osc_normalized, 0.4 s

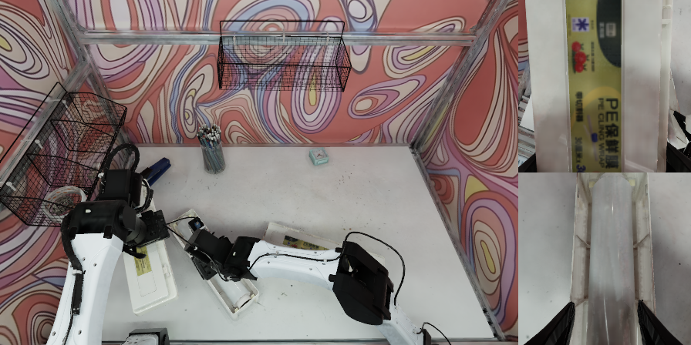R 247 200 80, 46 41 -79, 64 -77 -2, 60. L 224 338 228, 33 15 -93, 41 -91 0, 88. Camera -114 56 880, 64 0 -77, 0 -100 0

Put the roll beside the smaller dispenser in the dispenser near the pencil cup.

[-0.217, -0.182, 0.142, 0.085, -0.127, -0.004, -0.52, 0.000, 0.000, 0.000, 0.000, 0.000, 0.000, -0.63]
